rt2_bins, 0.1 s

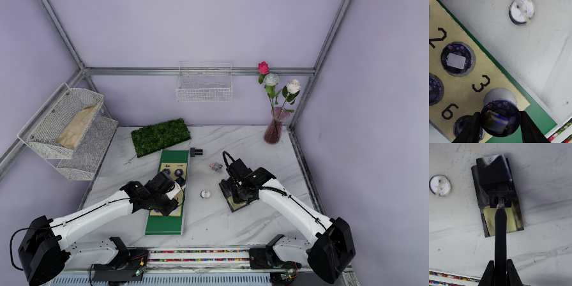R 208 -177 138, 24 4 -97, 20 -98 1, 13. L 194 118 101, 26 -24 -94, -70 -72 -1, 43. Camera -126 -59 897, 63 -1 -77, -1 -100 0

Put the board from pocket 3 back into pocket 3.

0 129 128 127 128 128 128 255 128 128 125 128 129 128 156
